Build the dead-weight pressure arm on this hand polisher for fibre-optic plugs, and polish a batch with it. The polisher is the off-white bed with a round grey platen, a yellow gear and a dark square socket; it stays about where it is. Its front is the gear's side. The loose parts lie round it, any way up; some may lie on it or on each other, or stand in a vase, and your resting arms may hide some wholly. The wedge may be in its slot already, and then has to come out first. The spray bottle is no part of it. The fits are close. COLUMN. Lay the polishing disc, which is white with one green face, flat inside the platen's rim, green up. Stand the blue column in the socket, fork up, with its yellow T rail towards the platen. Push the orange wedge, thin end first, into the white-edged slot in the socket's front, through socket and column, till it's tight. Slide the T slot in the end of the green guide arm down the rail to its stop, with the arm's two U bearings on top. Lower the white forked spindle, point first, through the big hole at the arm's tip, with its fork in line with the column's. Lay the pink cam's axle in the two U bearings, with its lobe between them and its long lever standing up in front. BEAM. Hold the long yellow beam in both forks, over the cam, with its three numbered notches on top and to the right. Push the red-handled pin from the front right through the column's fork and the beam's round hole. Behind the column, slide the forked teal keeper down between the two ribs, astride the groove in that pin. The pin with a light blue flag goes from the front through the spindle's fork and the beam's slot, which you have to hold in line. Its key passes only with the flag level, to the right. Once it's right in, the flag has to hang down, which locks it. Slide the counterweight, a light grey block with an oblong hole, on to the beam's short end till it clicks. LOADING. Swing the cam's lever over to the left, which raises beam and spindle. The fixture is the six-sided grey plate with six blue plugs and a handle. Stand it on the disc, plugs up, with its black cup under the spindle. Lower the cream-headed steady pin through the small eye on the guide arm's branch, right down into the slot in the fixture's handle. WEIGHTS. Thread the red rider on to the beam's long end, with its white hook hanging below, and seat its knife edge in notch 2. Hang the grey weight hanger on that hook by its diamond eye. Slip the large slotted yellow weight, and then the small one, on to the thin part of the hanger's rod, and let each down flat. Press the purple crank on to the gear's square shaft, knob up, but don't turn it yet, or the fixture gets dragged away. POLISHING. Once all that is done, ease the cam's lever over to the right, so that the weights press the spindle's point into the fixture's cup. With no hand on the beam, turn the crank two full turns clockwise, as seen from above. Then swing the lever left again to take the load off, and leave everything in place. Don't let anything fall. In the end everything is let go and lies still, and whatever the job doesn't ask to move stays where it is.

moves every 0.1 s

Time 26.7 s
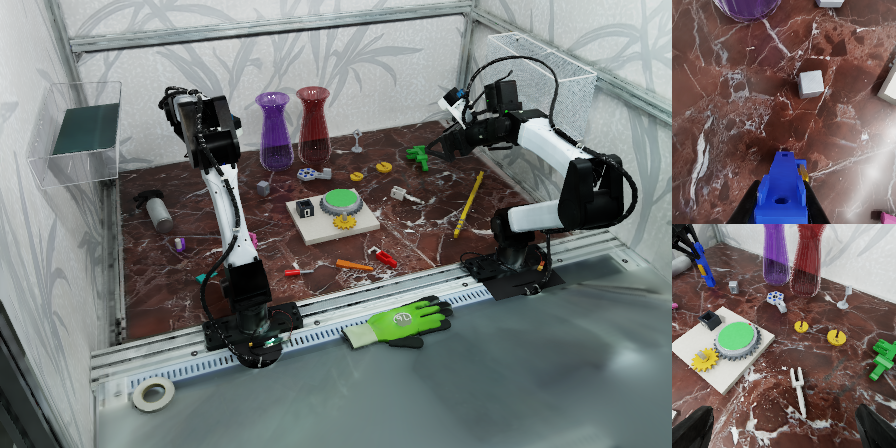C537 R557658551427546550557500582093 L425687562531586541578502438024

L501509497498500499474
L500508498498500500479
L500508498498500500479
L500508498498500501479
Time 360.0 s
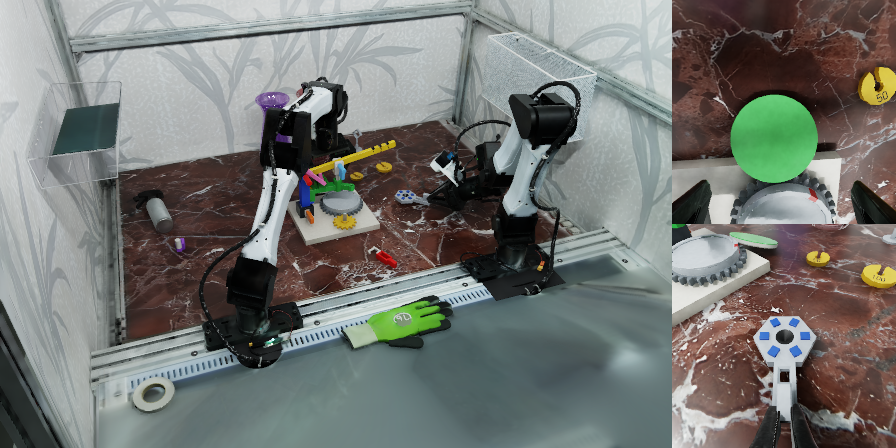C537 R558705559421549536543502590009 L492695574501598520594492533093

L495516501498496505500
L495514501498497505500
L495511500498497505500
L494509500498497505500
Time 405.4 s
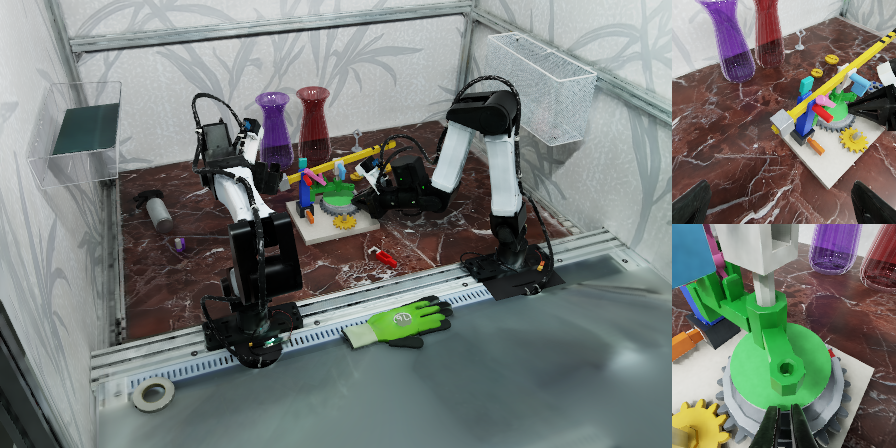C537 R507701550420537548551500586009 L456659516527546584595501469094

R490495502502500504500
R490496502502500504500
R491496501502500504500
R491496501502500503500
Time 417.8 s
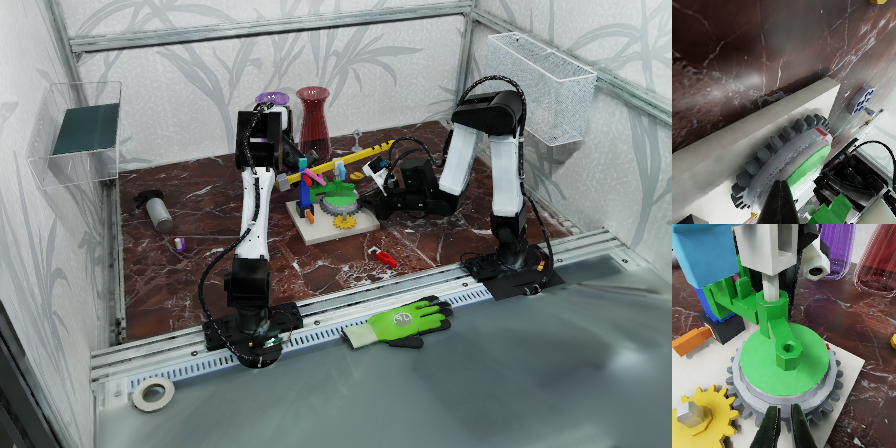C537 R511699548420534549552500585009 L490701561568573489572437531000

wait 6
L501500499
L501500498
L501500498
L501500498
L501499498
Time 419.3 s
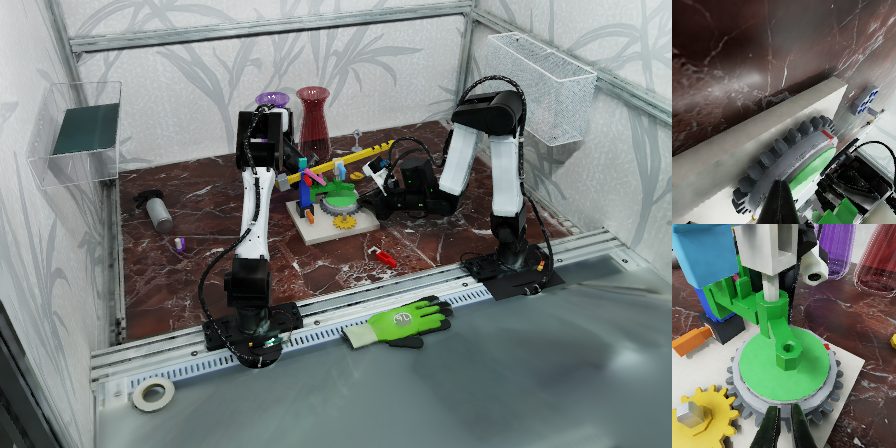C537 R511699548420534549552500585009 L491702561568572489571438532000

L500496500
L500496499
L500496499
L500496499
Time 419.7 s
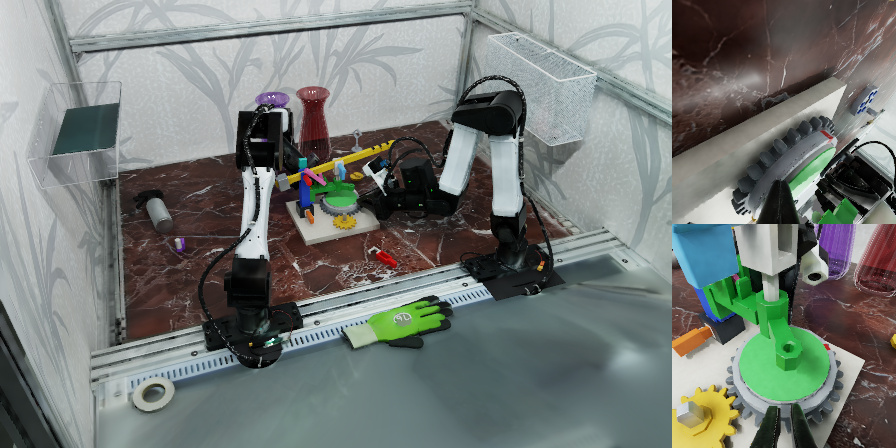C537 R511699548420534549552500585009 L491702561568572489571437531000

L500496500
L500496500
L500496500
L500496500
L500496500
L500497500
L500497501
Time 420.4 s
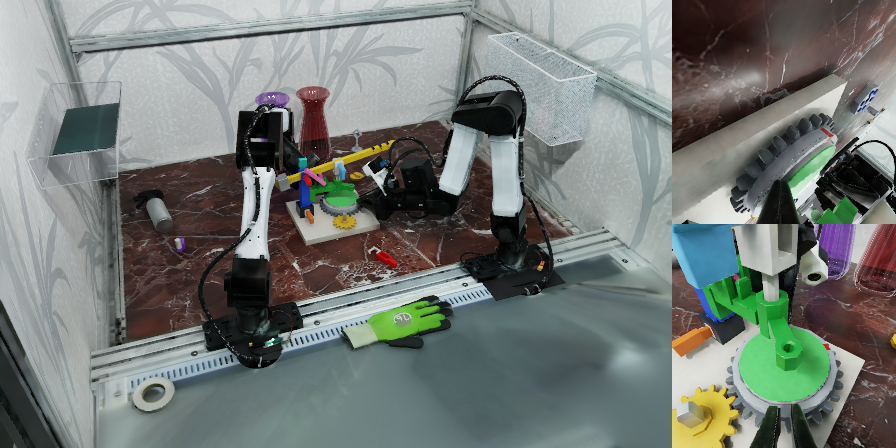C537 R511699548420534549552500585009 L491702560568572488571438532000

L499497502
L499498502
L499498502
L499498502
L499499502
L499500502
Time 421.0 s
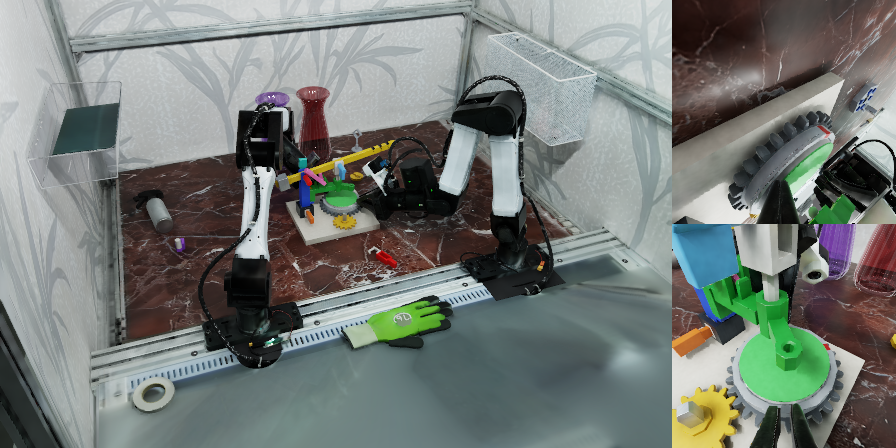C537 R511699548420534549552500585009 L491701560568572489572438531000

L499500502
hold
hold
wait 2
R511497498500499498500 L495499502
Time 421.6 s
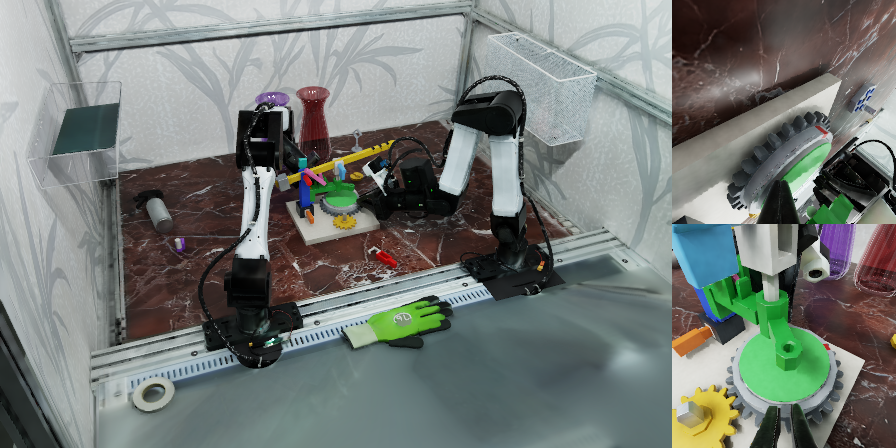C537 R511699548420534549552500585009 L491701560568572489571437531000

R522493496501499496500 L490496504
R532496503502497491500 L483485504502501501500
R535502512503495487500 L475479503503501501500
R532513515501494483500 L472481499502501501500
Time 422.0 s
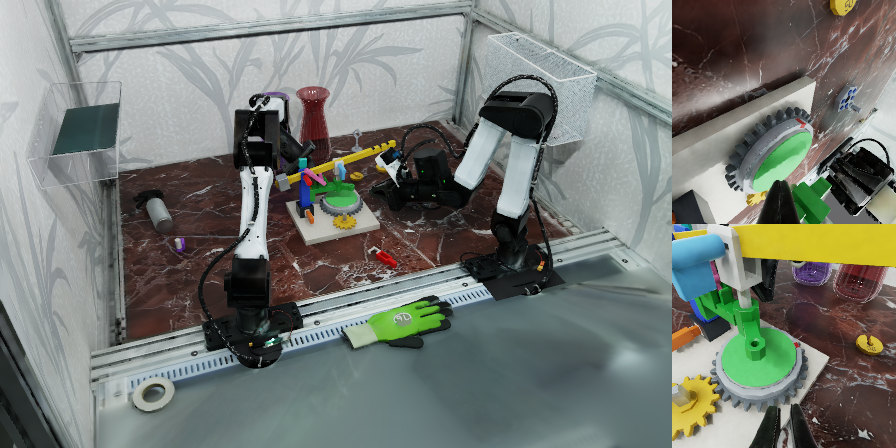C537 R521694552422535552553494585009 L487693564568573494571436527000

R533519508499491481523 L473477494506501502500
R533520503498489481523 L476473489510502502500
R531517502498489484513 L480470488512503503500
R533515499497488485500 L479466490517503503500
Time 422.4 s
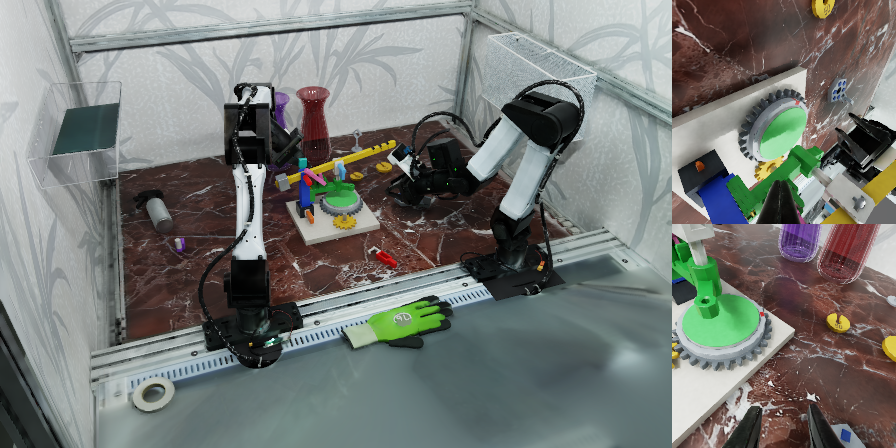C537 R532696557426546549549486586032 L480683562567574501572434521000

R536513495496486486500 L478468491519503504500
R530508494496487489500 L480480491515502504500
R529505490496487492500 L481482491516502505500
R530504486495487494500 L481483490518502505500
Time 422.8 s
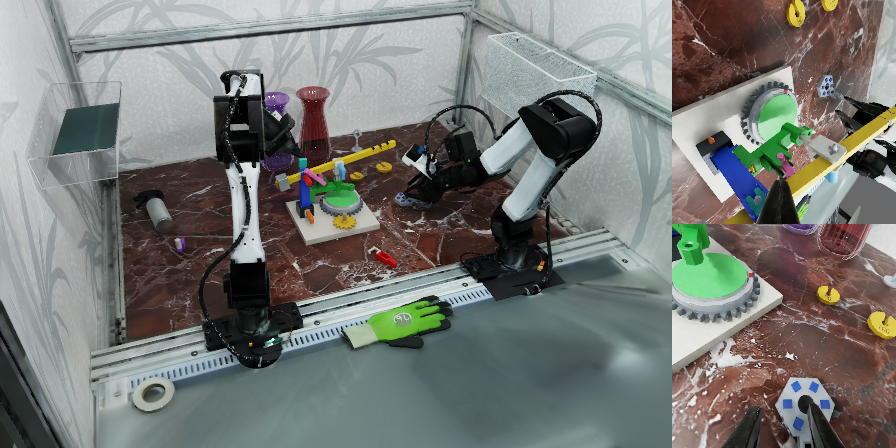C537 R545697558428554544542483589032 L475672557565575513574434510000

R529502486494488496500 L483487489516502505500
R530501484494489499500 L482484490518502506500
R531501482492490502500 L483484490519502506500
R530501482492491503500 L484489489517502506500
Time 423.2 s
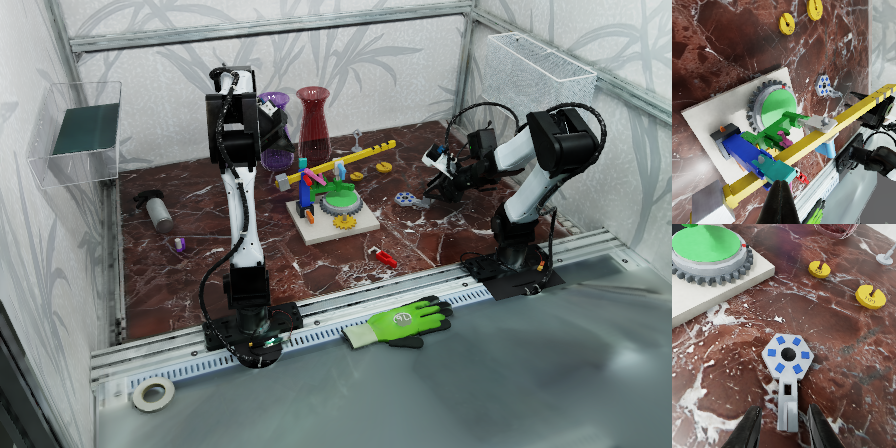C537 R558698557429557541541486590032 L470665551562575525577436500000

R529502483492494508500 L483488486518502507500
R528504485491497512500 L483488485520502509500
R522504487492498512500 L485493488517502508500
R503507489493497511500 L485491486519502509500
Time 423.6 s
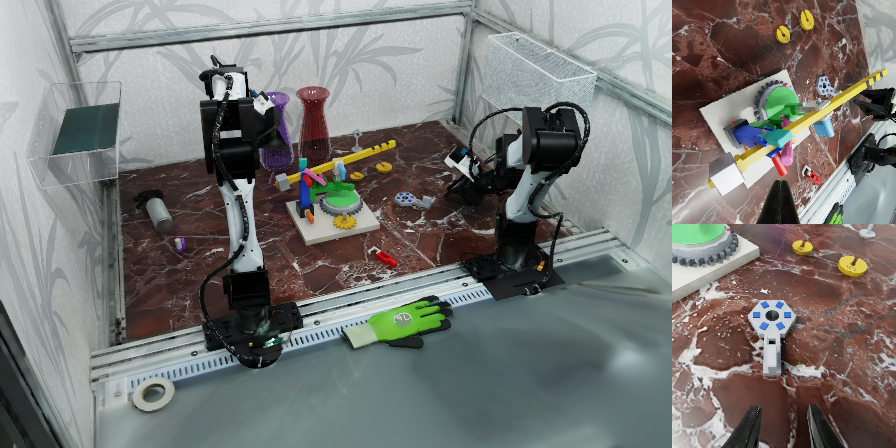C537 R569700556427555541546494589032 L467658544557573537581442489000

R487508494496496511500 L483492484521501510500
R485505496497496509500 L483496477523501512500
R489502497497497507500 L482493476525500513500
R493496499499498506500 L484495479526501515500
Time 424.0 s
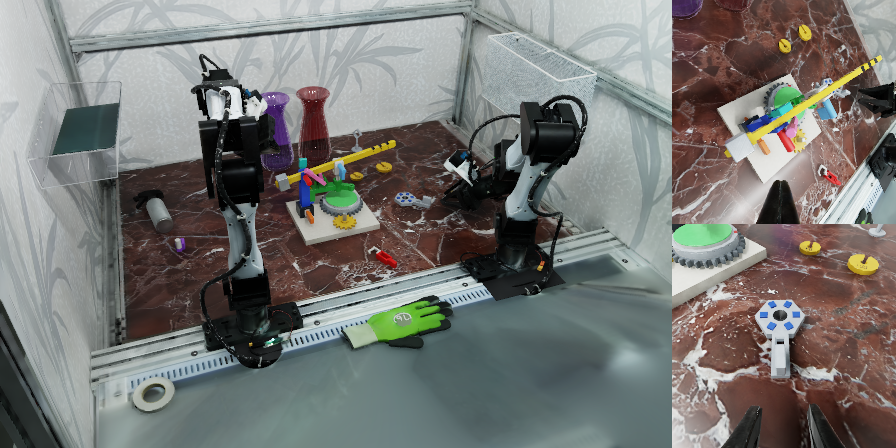C537 R568702556424552539544497590032 L463655533550569552586453479000

R494497498498498505500 L484498481525500515500
R494498496497498505500 L484504482524500516500
R494499495496498504500 L484506483523499516500
R495499495497498504500 L487505493518500513500
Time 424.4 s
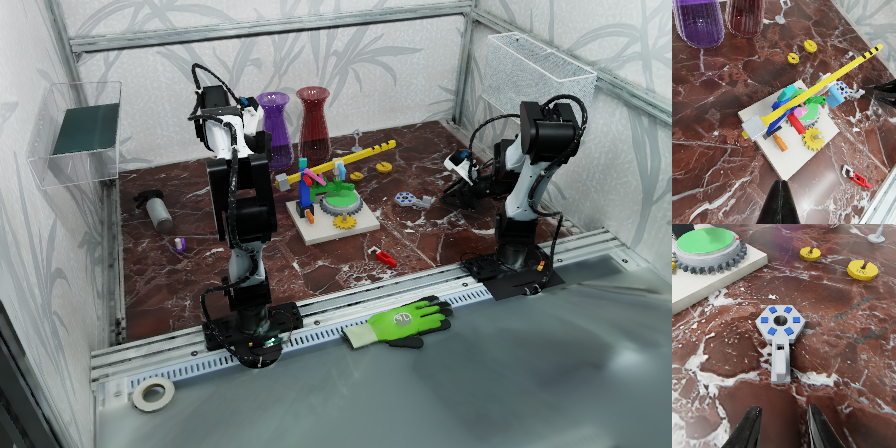C537 R567702556423551539544498590032 L460655524542562566591468472000

R497500497498499503500 L488506496516500513500
R498500498 L489507498515500512500
L489511495514499512500
L490507499511499510500
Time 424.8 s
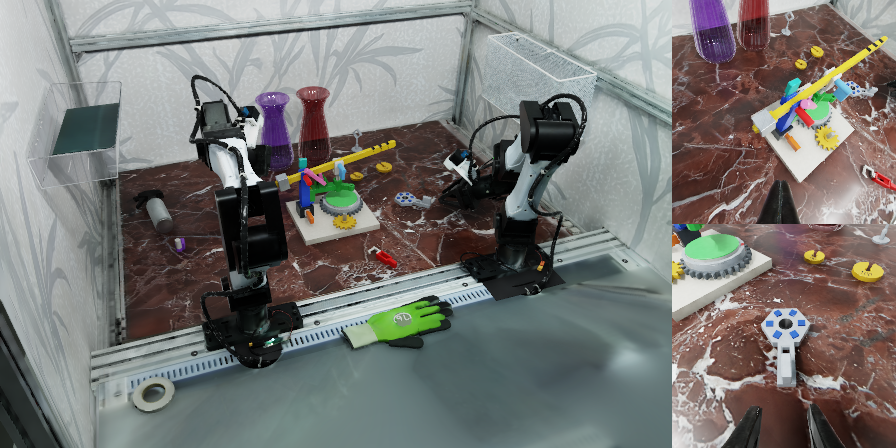C537 R566701555421549537543501590032 L459657518535556575593482469000

L491505502510499509500
L490507503509499508500
L491510501508499508500
L491508501508499508500
